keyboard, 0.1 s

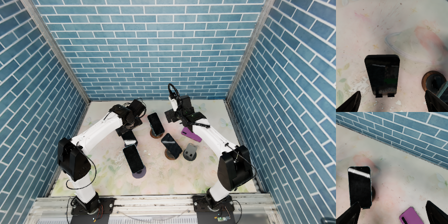R 31 655 562, -33 60 73, 88 -8 46, 93. L -235 706 487, -27 88 40, 81 -1 58, 92. Camera 884, 0 76 65, 100 1 0

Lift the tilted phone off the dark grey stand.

L> a1 r1
